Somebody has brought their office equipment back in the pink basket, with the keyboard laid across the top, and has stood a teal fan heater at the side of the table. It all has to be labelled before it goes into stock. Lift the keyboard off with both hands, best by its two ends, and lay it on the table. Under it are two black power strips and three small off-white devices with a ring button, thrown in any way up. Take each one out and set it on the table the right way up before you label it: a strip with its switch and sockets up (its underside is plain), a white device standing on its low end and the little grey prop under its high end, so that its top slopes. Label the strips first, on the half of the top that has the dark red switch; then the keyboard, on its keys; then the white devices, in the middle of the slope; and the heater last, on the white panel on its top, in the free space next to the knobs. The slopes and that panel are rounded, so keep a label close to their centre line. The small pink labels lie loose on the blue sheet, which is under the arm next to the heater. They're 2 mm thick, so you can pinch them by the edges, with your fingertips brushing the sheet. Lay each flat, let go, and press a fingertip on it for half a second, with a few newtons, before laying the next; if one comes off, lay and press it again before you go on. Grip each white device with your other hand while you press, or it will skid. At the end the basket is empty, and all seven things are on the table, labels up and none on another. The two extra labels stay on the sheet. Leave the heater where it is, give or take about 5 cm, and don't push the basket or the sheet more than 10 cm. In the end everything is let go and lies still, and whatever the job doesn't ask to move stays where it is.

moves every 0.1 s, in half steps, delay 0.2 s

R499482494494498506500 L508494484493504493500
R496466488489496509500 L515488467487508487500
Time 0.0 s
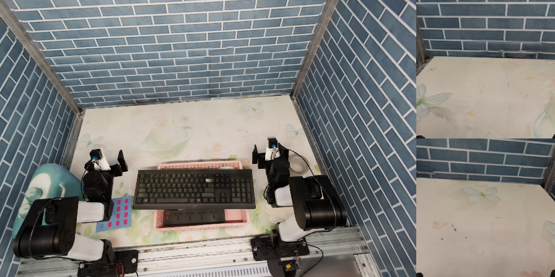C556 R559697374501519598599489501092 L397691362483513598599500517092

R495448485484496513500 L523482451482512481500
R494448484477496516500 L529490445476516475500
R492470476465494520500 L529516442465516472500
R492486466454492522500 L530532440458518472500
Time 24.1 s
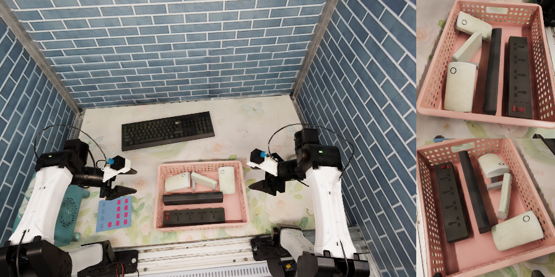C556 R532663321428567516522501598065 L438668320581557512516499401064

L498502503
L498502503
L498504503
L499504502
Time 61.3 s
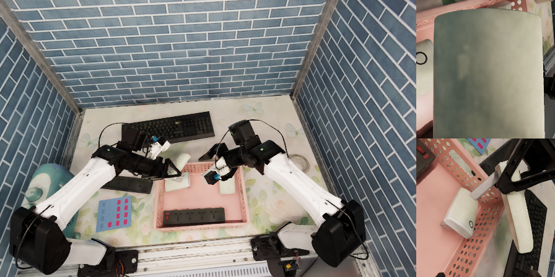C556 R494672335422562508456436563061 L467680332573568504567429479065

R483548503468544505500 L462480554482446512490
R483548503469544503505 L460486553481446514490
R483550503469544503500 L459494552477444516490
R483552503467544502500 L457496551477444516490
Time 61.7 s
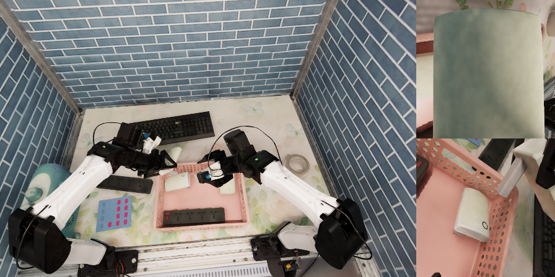C556 R492679334424563513469446578067 L463679337568572513573432500065

R483556503466544504500 L457496551477444516490
R483560503465544503506 L455494550477444516490
R486564503465546503506 L455494550477444516490
R486562503466546501506 L454496548477442516490
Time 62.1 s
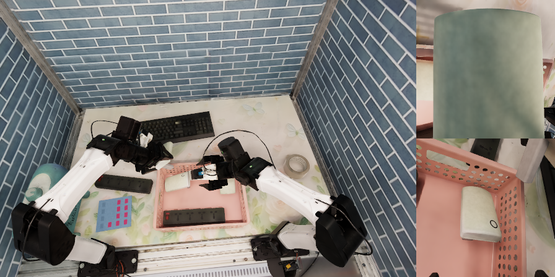C556 R489687334426565519489461592071 L458679345558579520574439528065

R486560503467546502500 L453498546477442516490
R491542503477532502500 L451500545476442518490
R496528502486520503500 L450500544476442518490
R500514500496510502500 L448502542476442518490
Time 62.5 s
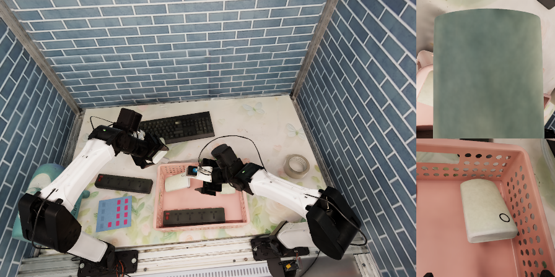C556 R486695335431569522509478597078 L453679352547585523568448552065

R499512497 L448506540476442518490
R502514494 L448508535476442518490
R501514491 L448512535475442520490
R501512491 L447516532475442520490
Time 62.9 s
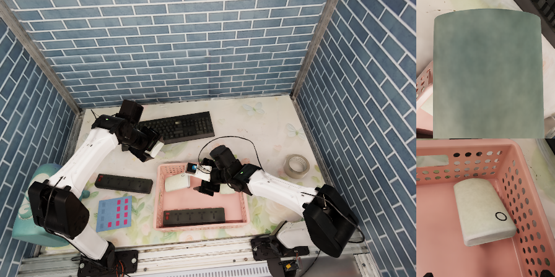C556 R486696336431568524516481597078 L449680359537590523555459573065

R501506496 L449518531475442520490
L449524526474442521490
L450526522474442521490
L453532517474442521490
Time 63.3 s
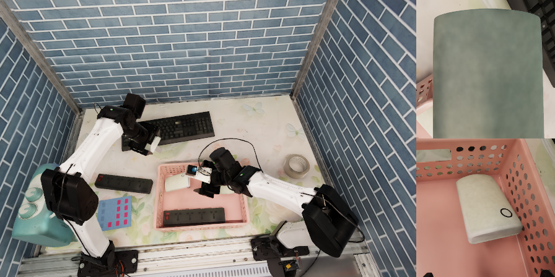C556 R486698335432569524516482597078 L445683365526595519538472588065

L455538511474442521490
L458540506473442523490
L459542504473442523490
L461542501473442523490
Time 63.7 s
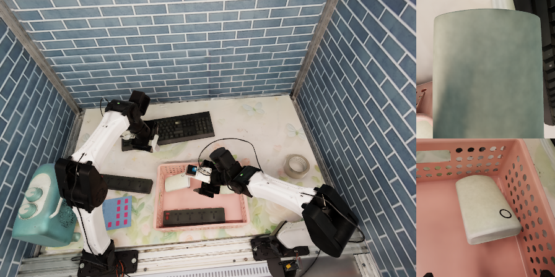C556 R486698335432569524516482597078 L441688370516598513516484597065

L462542496473442523490
L463550495480456520490
L464554493483468518490
L465552491487480516490
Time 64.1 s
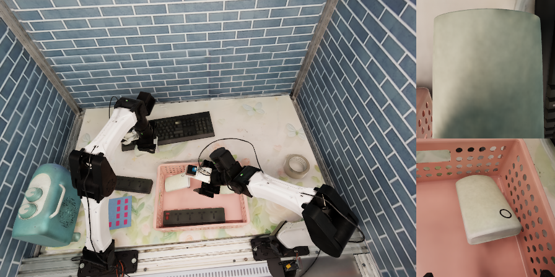C556 R486698335432569524516482597078 L440696373508600505493496600065

L469552492491486513490
L472548491494490513490
L476542493495492511490
L476530496497494512490
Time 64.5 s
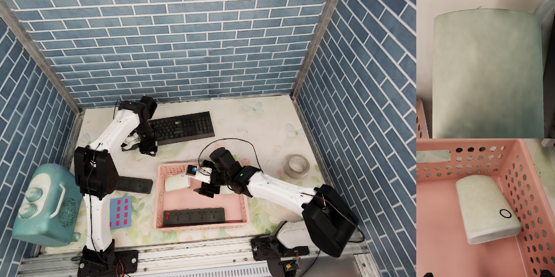C556 R486698335432569524516481597078 L438703372506600501485500599065

L478526497498494511490
L477526492495494511490
L476530489495494511490
L476528489495494511490
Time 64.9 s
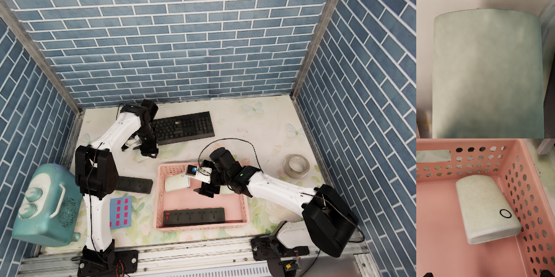C556 R486698335432569524516481597078 L438707373506600501484499599065

L476522489495494511490
L477512492495494511490
L477508492495494511490
L476508489494494513490
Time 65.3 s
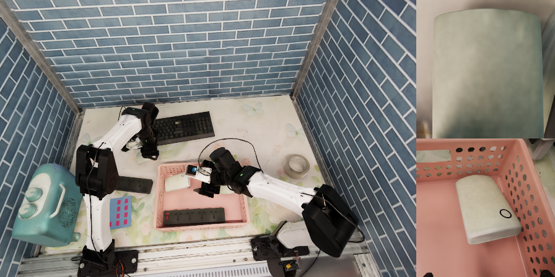C556 R486698335432569524516481597078 L438710373506600501484500599065

L476506489494494513490
L476506489492494512490
L479506488493496510490
L483506489493498507490
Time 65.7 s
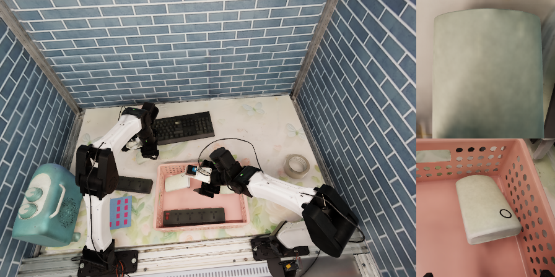C556 R486698335432569524516481597078 L437710373504600502483499599065

L491500492
L496498495
hold
hold
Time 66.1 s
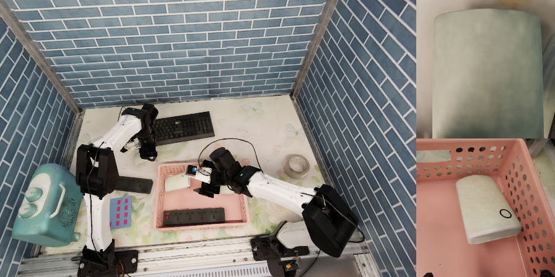C556 R486698335432569524516481597078 L435712372500600499482501598065

L502498504
L502498504
L503498502
hold
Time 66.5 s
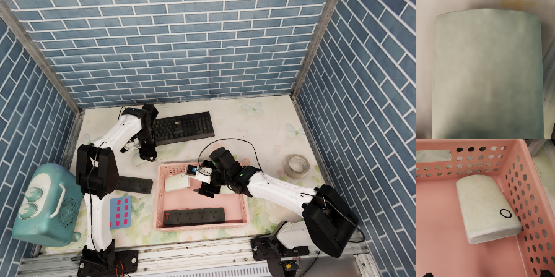C556 R486698335432569524516481597078 L435711371500600498482502598065

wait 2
R484506506495496485500 L502508501
R468512515492492468500 L502518501
R455516525491490456500 L502526501
R455524525491488451500 L501534498
R474542514493492460500 L501532496500500500525
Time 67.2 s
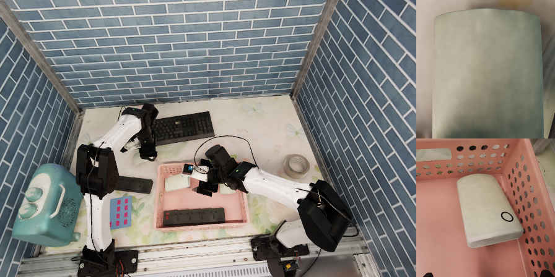C556 R483698336436574521512483598078 L435712372500600499482501598065

R488552504494496472500 L501526496500500500525
R493558500496498481500 L501518498500500500522
R485552505498500489500 L501514498
R476550508500500493500 L501482496
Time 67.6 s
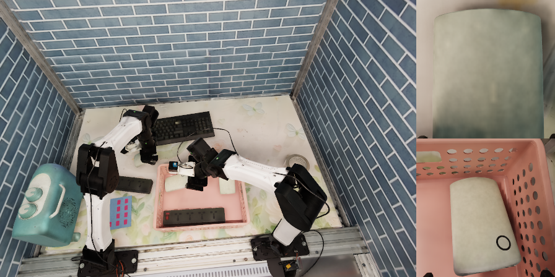C556 R477702339448584516505484599078 L435714372500600500482500598088

R468544512 L501452496
R472530513 L501452496
R472526513 L501440496
R473526511 L497444486
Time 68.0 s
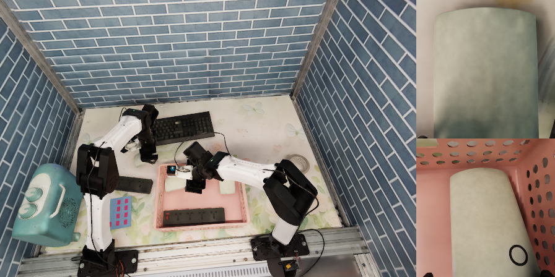C556 R476709339451586514504486599078 L435712373501600500482500598088

R473530511 L498440484
R477524509 L498456484
R482514510 L497464483494500501500
R485508509 L497470483494500501500
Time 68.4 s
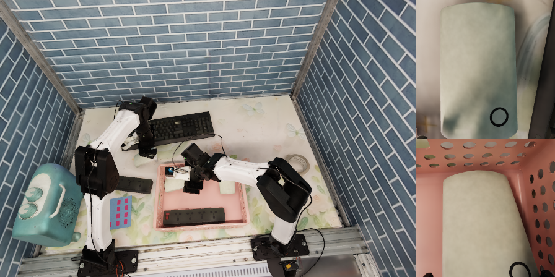C556 R474712340451586514503485599078 L435703374501600502482498598088

R486508507 L498466489
R488508507 L499470490
R488508507 L499476490
R489506505 L499480490
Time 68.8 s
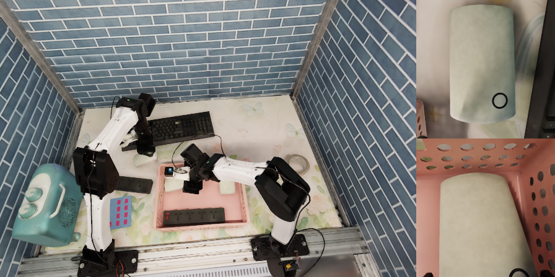C556 R473712340451586515503485599078 L435698373501600501482499598088

R491502506 L499484490
R492496504 L499486490494500501500
R496496502 L499492490494500501500
L498496492
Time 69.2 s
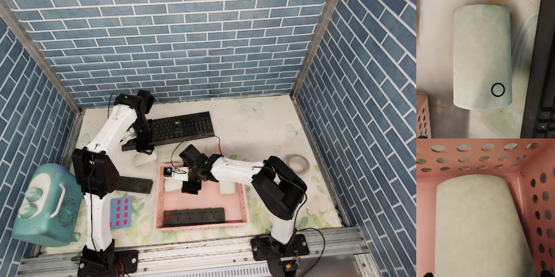C556 R472714341451586515504485599078 L435694373501600502482498598088

L500500493
L500502493
L501502496
L501502496
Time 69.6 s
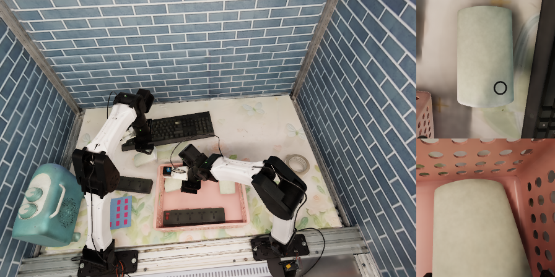C556 R471713341451586516505484599078 L435693372501600501482499598088

hold
hold
hold
hold
